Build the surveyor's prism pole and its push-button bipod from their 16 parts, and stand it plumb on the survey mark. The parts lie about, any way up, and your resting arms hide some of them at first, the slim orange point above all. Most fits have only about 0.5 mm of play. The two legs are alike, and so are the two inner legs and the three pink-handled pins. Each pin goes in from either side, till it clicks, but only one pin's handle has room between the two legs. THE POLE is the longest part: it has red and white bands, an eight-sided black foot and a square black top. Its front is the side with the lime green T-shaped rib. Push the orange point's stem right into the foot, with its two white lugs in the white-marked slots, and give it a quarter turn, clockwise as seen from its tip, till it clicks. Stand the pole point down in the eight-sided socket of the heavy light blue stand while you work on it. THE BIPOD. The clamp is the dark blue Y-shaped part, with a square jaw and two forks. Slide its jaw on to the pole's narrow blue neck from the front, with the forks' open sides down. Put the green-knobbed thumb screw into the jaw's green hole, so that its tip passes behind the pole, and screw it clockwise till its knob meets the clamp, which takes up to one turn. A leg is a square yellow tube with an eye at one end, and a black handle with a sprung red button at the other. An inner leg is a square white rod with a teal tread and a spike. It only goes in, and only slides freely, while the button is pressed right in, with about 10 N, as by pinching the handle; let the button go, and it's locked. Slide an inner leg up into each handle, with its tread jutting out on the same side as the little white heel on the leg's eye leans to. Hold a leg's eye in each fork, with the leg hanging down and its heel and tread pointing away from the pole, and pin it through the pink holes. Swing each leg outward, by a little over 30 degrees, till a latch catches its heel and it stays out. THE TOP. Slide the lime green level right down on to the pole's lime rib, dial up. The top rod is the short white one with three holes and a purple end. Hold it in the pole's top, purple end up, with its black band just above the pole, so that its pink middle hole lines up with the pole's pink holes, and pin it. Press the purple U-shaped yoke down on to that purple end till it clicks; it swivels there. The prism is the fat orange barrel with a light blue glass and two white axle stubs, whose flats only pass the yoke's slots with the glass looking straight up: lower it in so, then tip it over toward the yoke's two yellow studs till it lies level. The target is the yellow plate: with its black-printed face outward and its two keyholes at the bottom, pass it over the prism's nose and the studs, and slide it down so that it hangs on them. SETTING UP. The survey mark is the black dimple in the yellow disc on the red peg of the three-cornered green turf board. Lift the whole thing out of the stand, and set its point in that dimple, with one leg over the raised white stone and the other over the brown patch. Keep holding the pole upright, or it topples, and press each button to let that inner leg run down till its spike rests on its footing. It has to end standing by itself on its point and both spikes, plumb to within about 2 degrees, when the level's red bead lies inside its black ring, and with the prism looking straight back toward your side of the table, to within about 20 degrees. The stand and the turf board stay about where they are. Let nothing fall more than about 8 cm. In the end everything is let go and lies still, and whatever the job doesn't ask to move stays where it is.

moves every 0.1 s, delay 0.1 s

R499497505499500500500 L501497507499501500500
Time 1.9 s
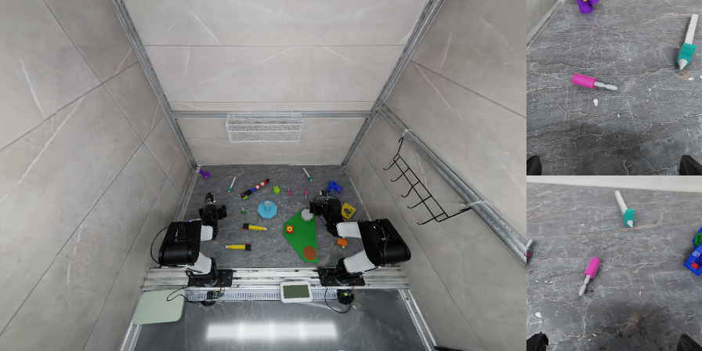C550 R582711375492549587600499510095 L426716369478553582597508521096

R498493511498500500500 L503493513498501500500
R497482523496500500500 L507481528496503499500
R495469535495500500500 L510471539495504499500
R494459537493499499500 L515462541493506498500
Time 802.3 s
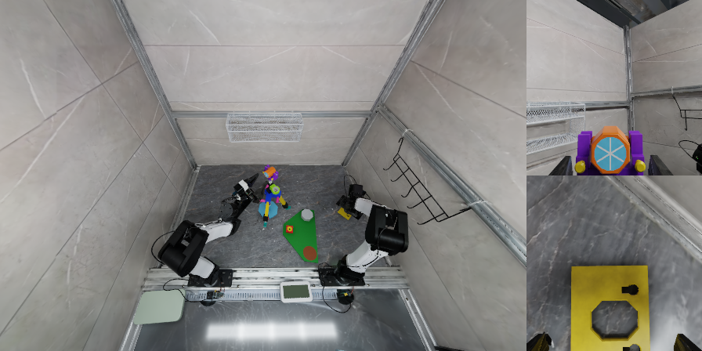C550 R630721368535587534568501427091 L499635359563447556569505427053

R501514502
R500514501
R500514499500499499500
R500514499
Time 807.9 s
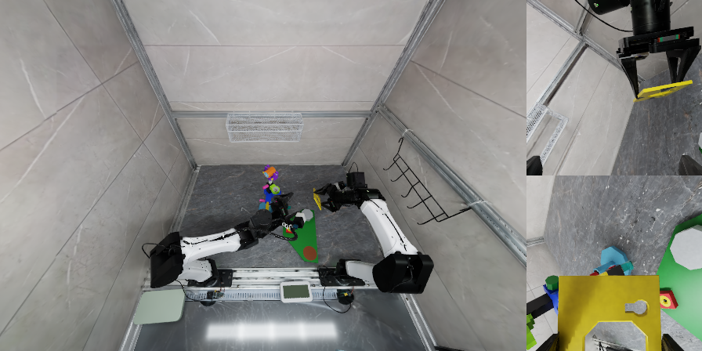C550 R565670356439568541549573452071 L535651337577504563534581453095

R459464487495490519490 L507497500
R463467488495490518490 L506497500
R468471489495491516490 L503499500
R472473489495492514490
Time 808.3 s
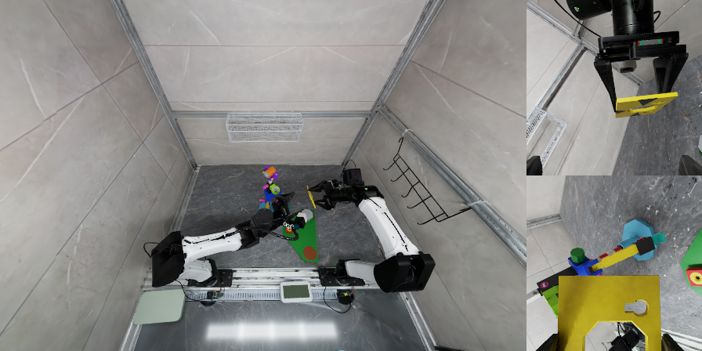C550 R556663354428560534542577453071 L536650337578504562533582453095

R475475490496493513490
R478477491497494511490
R481479492497494510490
R483479493498494509490
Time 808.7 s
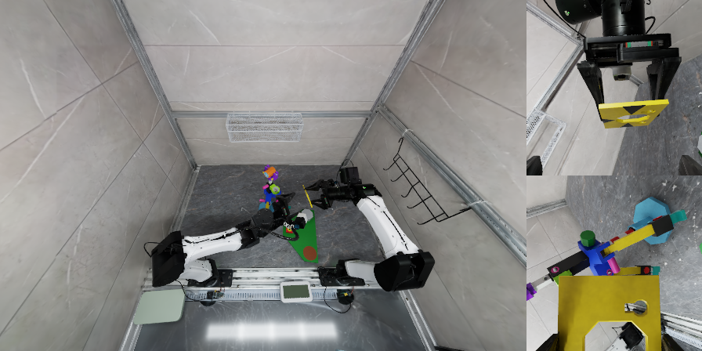C550 R551660352423556529538578451071 L536650337579504562533582453095

R484479494499494509490
R484480493499494509490
R483481492499494508490
R485481494500494508490
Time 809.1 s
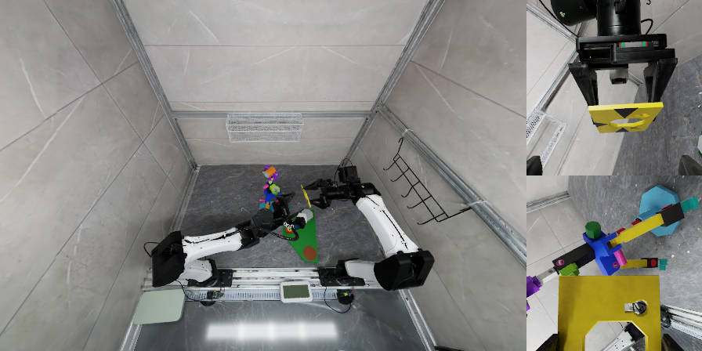C550 R549659352420554526536579450071 L536650337579504562533582453095

R488482495500495507490
R490483496501496506490
R491484496501496505490
R491485496501496505490
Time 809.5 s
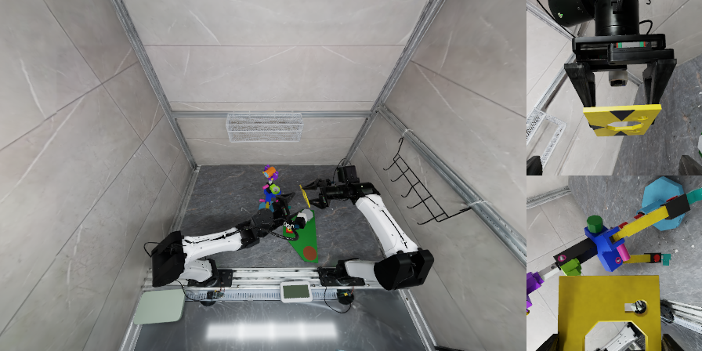C550 R548658351419553525536579449071 L536650337579504562533582453095

R491485496502496505490
R493488496501496504490
R496493497500498503490
R498496499
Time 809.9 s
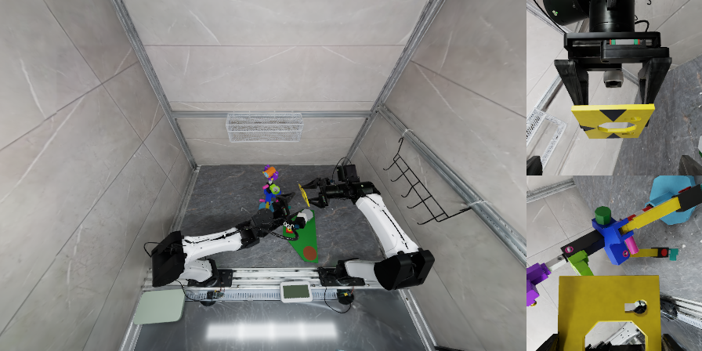C550 R546655351417550524534580451071 L536650337579504562533582453095

hold
hold
hold
hold
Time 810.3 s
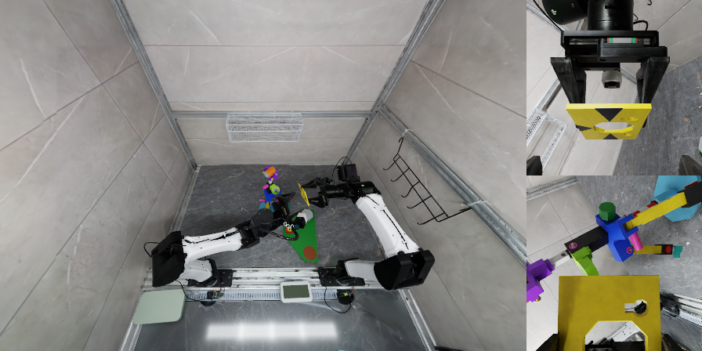C550 R546654351416549523533581451071 L536650337579504562533582453095

L502500502
L504501504
L508500507
L512500509
L514499510
L514499509
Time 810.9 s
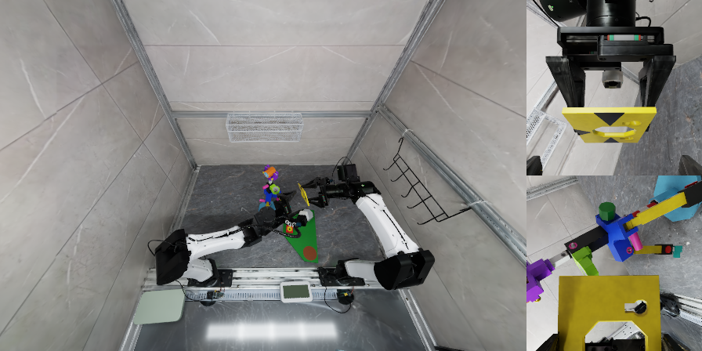C550 R546654351416549523533581451071 L539650340578504563533582453095

L511499506
L509499504
L509498504
L509498505
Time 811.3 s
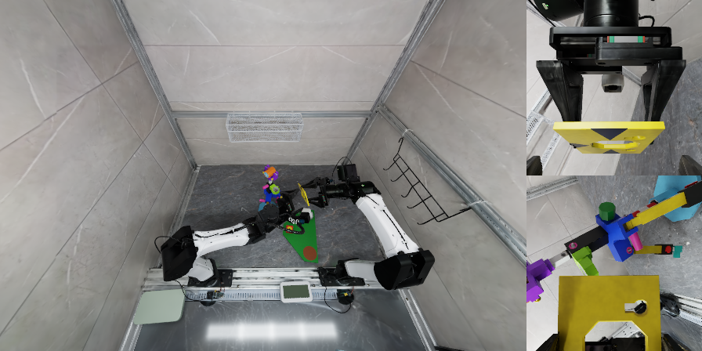C550 R546654351416549523533581451071 L542650342578504563533582453095

L509499504
L508501504499501499500
L508501504
L506500503
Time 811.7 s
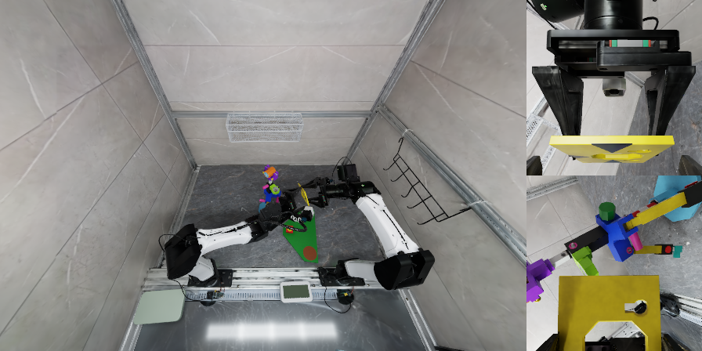C550 R546654351416549523533581451071 L544650344578504563534582453095

L505500501
L503499499
L503500499
L503500499
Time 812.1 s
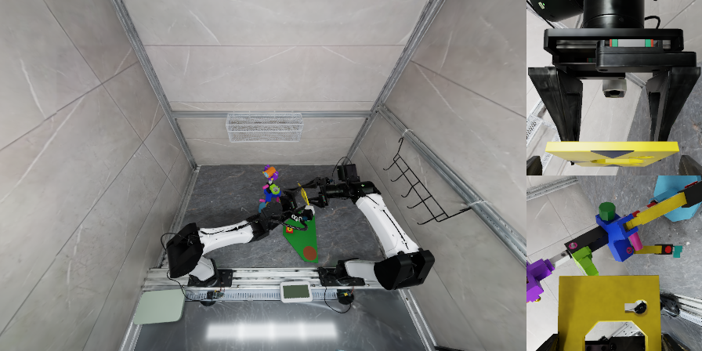C550 R546654351416549523533581451071 L544650344578503563534582453095

L503500499
L502500499
L502501499
hold
hold
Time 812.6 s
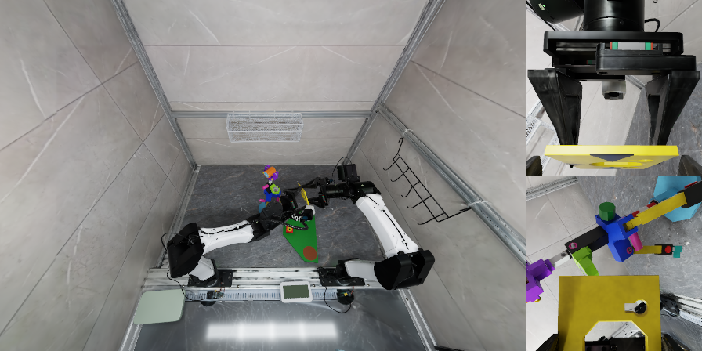C550 R546654351416549523533581451071 L545650344578503562534581453095

hold
hold
hold
L499499500500499500460
L499499500500499500460
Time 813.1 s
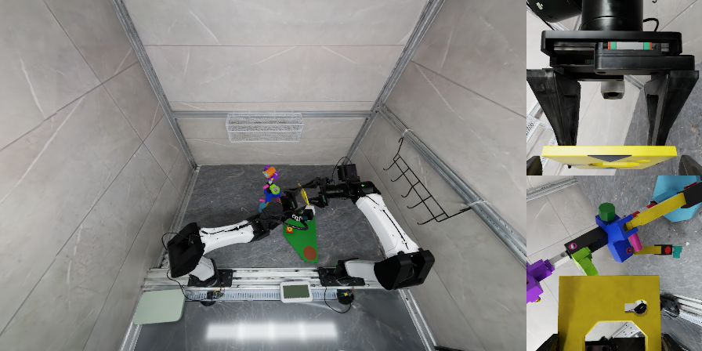C550 R546654351416549523534581451071 L545650344578504562534581452077

L499499500500499500460
L499499501501499500460
L499499500501500500460
L499499501500500500460
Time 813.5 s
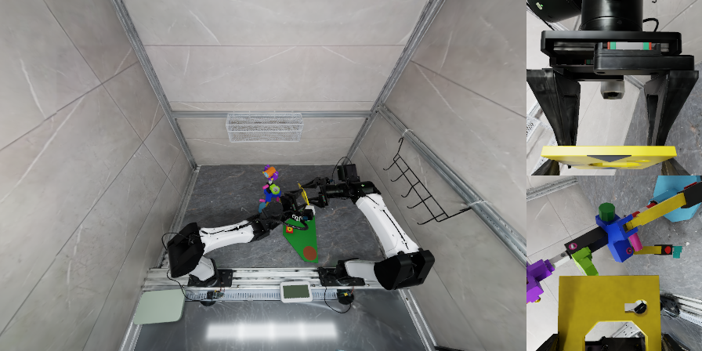C550 R546654351416549523533581451071 L545650344578504562534581452071

hold
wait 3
R500500500500500500525
R500500500500500500525
R500500500500500500522
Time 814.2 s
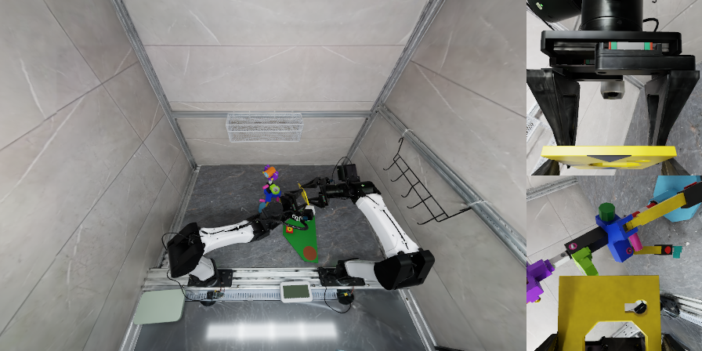C550 R546654351416549523533581451083 L545650344578504562534581452071

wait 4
R501499499 L495498497501498502490
R503498499 L491495495501496504490
R507496498 L479489489502492509490
R511493497 L469481482503489512490
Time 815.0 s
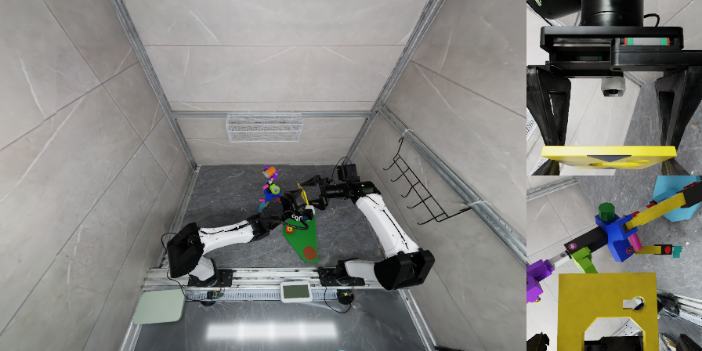C550 R546654350416549523534580451094 L543650344576506564533582453071

R510492497 L473482483503491510490
R513487496 L470484485504489513490
R515483495503498501500 L468493487504487518490
R514482495503498501500 L472502488503488518490
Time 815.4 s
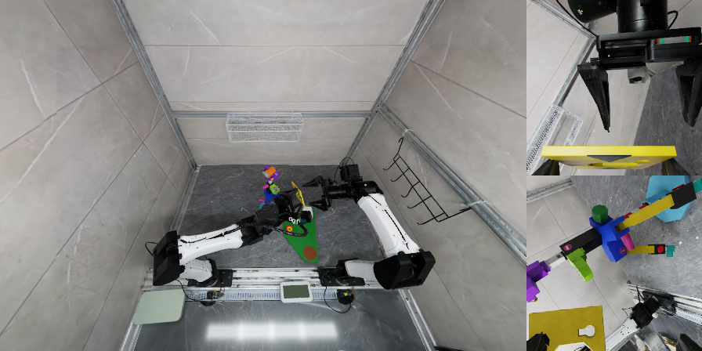C550 R550654350417551523535579450094 L535641338570508571530587460071

R511481495505495501500 L467497486504487519490
R508482493507493500500 L463494486505486520490
R506484494507493501500 L468496488504488518490
R500485495511491499500 L464494488506487519490
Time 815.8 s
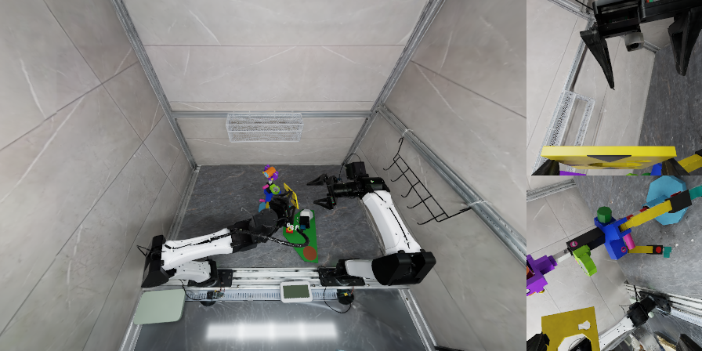C550 R553651349418551523537581454094 L528637333563513577523591466071

R495484497516489498500 L460495489507485521490
R494486499514490499500 L469500492506488519490
R493485500516489498500 L467500506508487517490
R490485501518487497500 L464503519510485517490
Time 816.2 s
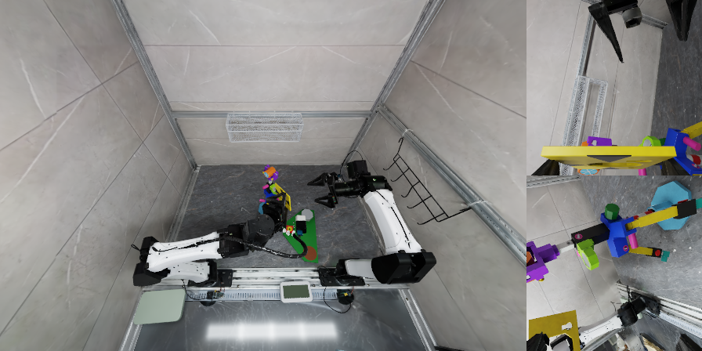C550 R553648349417551523543584467094 L519632329552515584514596475071

R490485502520487497500 L465506530512485515490
R491485502520488496500 L467509538512486513490
R493486503519489496500 L473512540512487511490
R492485505520489496500 L480509540512489509490
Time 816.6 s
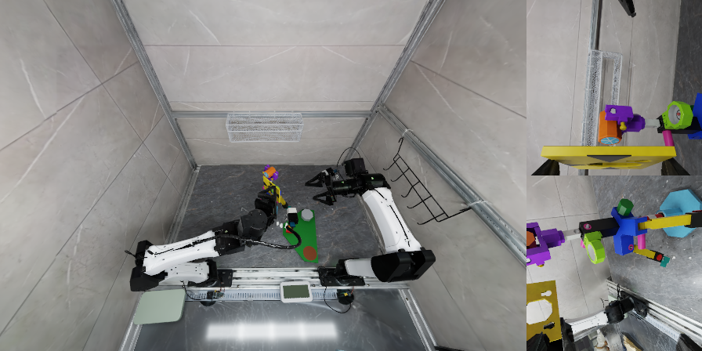C550 R550646349416551520549586486094 L508632340536510593505599487071

R492486505521488495500 L484505539513491507490
R494488505518490496500 L490504532511493506490
R493487506520490496500 L499506526509496506490
R492487506522489495500 L506506522507498505490
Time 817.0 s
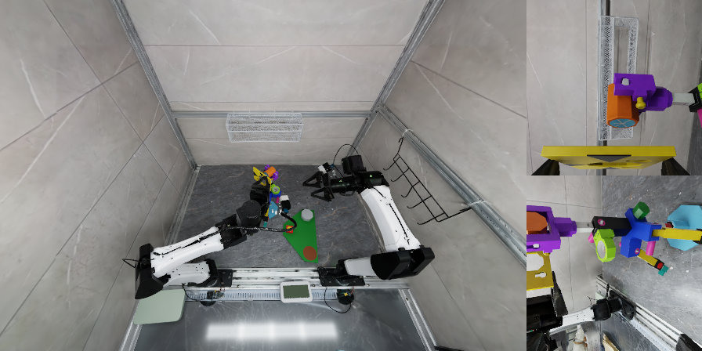C550 R547644350416551519553585505094 L502632352525502597501600498071

R490485506525487495500 L508507517505500504490
R490483508527486494500 L508509513503500503490
R491483508528486494500 L507508506
R491484508528486494500 L506508503
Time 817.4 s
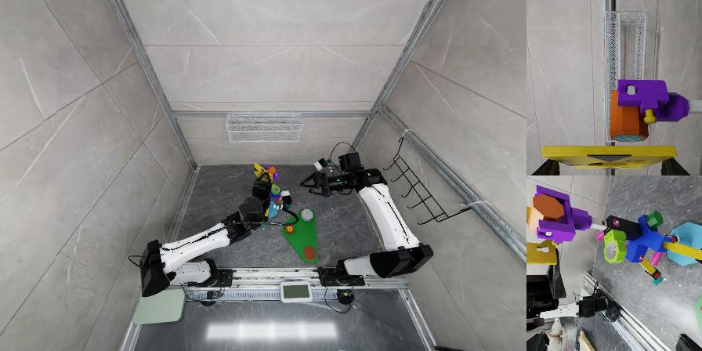C550 R544641351416551518555579529094 L504632356524498597499600502071

R490485507527486495500 L504508502
R490484508527486495500 L503509502
R490484509528486495500 L503510502
R490483508528486495500 L503510502
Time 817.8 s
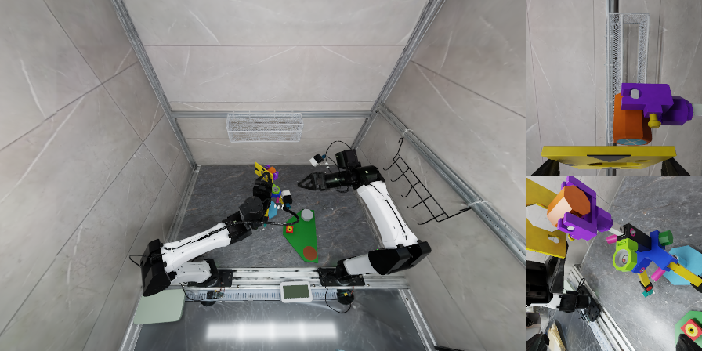C550 R541639352416551518553569550094 L504631356524497597500600503071

R490484508528486495500 L503510501
R490483508528486495500 L502509501
R490484508528486495500 L501507501
R490484508528486495500 L500503500
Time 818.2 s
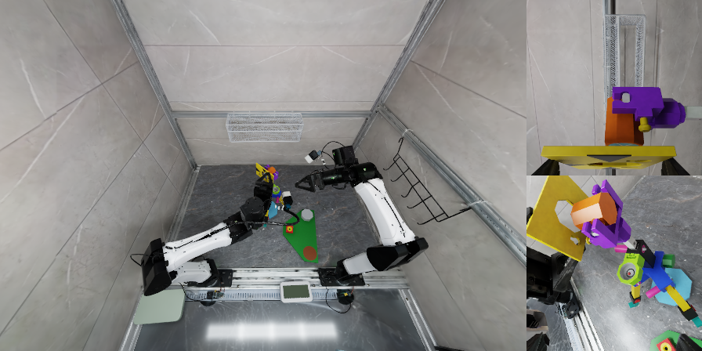C550 R538636353416551518547552572094 L505633356525498597498600503071

R490484507527486495500
R490484507527486496500
R490485506527486496500
R490486506527487496500
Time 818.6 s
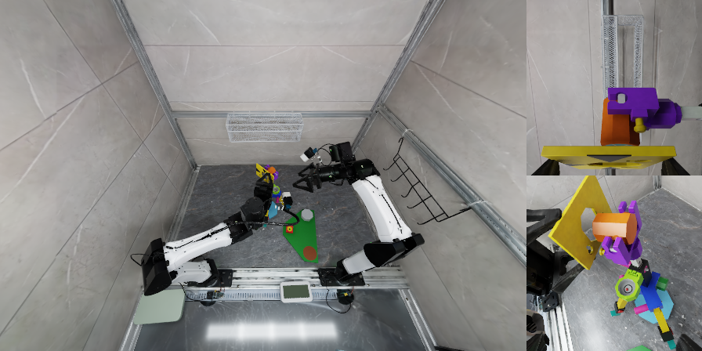C550 R534633355416551517535528589094 L505634356525498597497600502071

R490485506527487496500
R490483507527487496500
R490483508527487496500
R489484507527487496500
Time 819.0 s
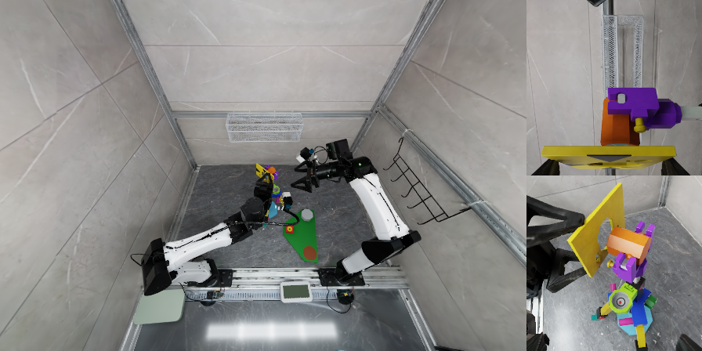C550 R530629356415550518523505597094 L505634356525498597497600502071

R490487506526487496500
R491487505524488497500
R494488505520491497500
R494489505518492498500
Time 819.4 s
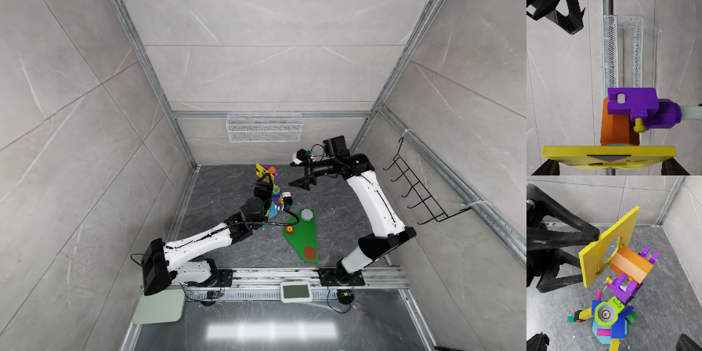C550 R527627357415549518512485598094 L505634356525498597497600502071

R494489504517492498500
R494490504516492498500
R495490504514493498500
R496492503512495498500
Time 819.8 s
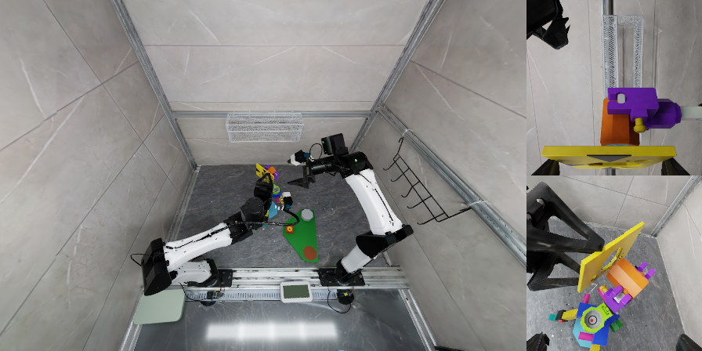C550 R525625358414548518503470595094 L505634356525498597497600502071

R498494501508497499500
R499496500505498499500
R500495500
R500495501
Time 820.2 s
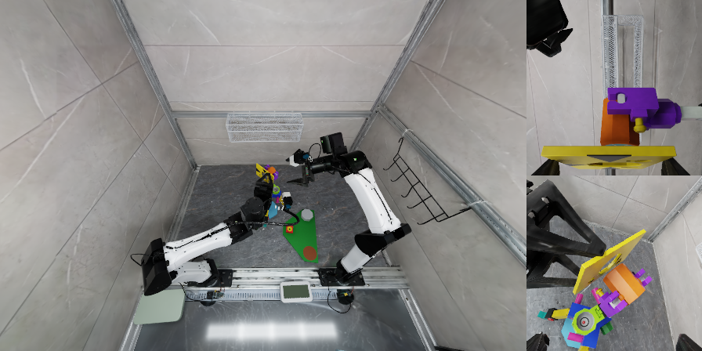C550 R524625359414548518499463593094 L505634356525498597497600502071

R500495500
R501496501
R501498500
hold
